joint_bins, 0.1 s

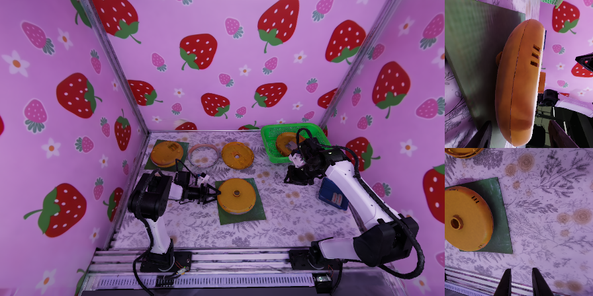R joints 12 79 75 -72 -15 16, 266 -212 187, 19 28 -94, -2 -96 -29, 20. L joints -8 107 36 12 72 -32, 270 101 46, 1 -97 -26, 1 -26 97, 57. Camera -118 77 874, 64 -1 -77, -1 -100 0

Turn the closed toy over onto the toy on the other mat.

128 128 128 128 128 128 54 126 128 127 133 127 124 158
